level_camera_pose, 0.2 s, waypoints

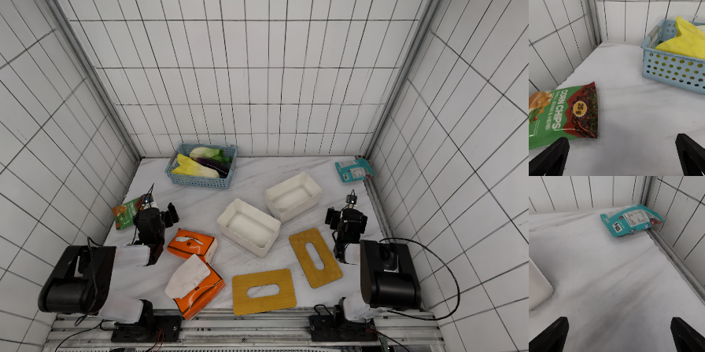R 312 811 509, 27 43 86, 96 -4 -28, 93. L -416 790 509, -34 36 87, 94 4 35, 93. Camera 885, 0 76 65, 100 0 0
R578703377527543586596496472093 L396697377466536587594504535093

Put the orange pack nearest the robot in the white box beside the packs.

L398690377474546585596523517093
